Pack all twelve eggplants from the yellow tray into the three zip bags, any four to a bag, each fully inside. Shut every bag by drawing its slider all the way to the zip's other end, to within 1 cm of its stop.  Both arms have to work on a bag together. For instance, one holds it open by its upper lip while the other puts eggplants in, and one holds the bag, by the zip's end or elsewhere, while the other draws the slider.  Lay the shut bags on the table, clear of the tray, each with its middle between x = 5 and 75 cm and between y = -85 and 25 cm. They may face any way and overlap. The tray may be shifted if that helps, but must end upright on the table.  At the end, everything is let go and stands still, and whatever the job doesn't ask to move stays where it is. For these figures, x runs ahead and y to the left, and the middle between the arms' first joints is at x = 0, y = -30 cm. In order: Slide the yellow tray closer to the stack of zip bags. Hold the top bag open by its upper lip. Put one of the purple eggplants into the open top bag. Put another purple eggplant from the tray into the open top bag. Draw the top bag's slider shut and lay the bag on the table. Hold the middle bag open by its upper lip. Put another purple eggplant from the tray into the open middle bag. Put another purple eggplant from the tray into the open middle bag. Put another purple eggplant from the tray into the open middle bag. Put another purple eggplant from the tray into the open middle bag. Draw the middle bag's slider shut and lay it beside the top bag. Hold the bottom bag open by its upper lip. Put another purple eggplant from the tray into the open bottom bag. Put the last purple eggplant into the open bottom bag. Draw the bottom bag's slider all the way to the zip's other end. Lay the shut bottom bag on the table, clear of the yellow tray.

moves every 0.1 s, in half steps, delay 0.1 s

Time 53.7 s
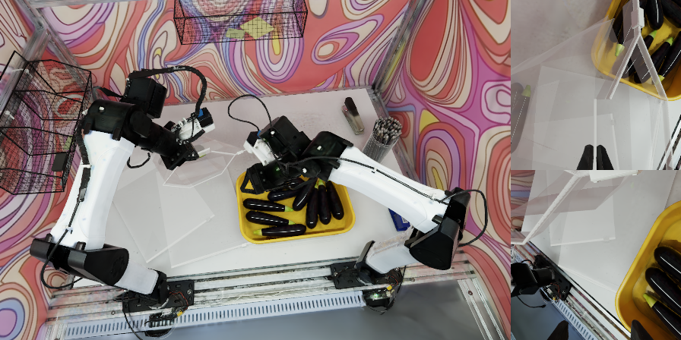C560 R492660327436577503567554550046 L458646344542588523551498414001

R544542504543456494500
R542542506543456494500
R542544506541456492500
R541542508541456492500
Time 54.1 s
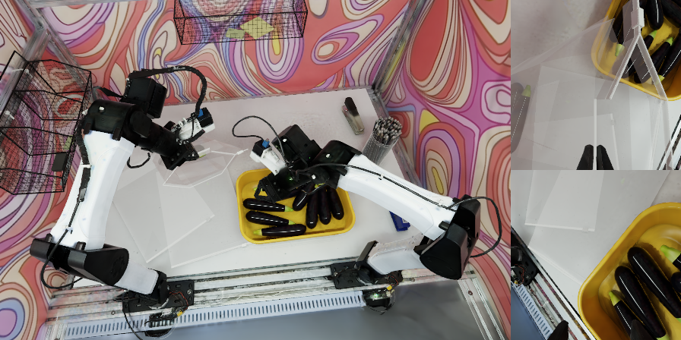C560 R500668328439579505558541571046 L458646344542588523551498414001

R542542506541458492500
R542544506539458491500
R542544504539458491500
R540544505539458491500
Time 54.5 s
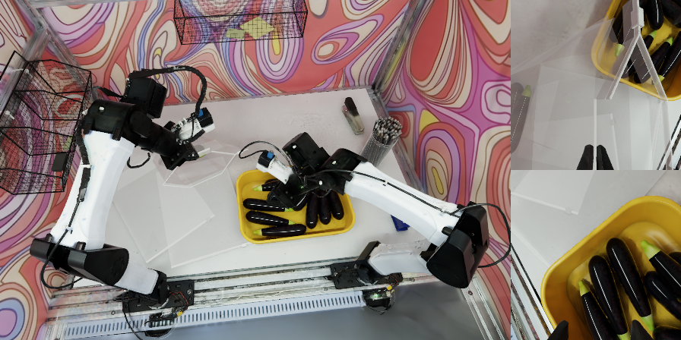C560 R507676329442581507545524586046 L458646344542588523551498414001

R542546506537458489500
R542546506537458489500
R528530504527468494500
R524528500525472494500
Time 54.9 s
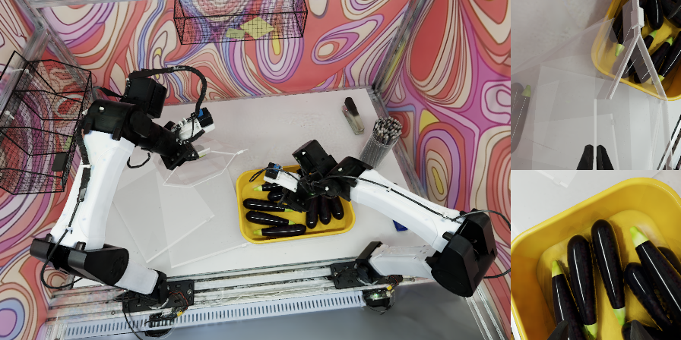C560 R515684330445583511530508595046 L458646344542588523551498414001

R522524500522474496500
R524528498521476494500
R518520500514482495500
R514516499512484497500
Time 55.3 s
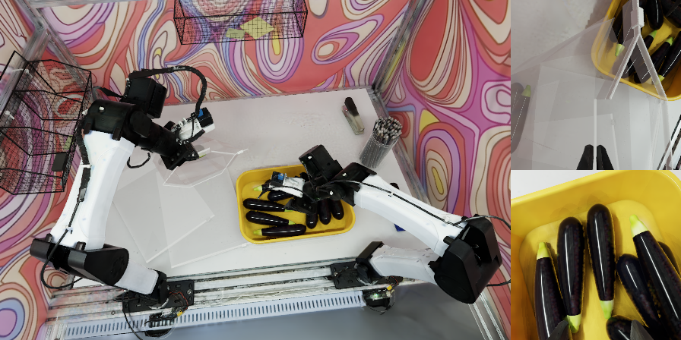C560 R519688331447583513520497598046 L458646344542588523551498414001

R512516497510486497500
R514518495508486497500
R515518493506488497500
R515516493506488497500
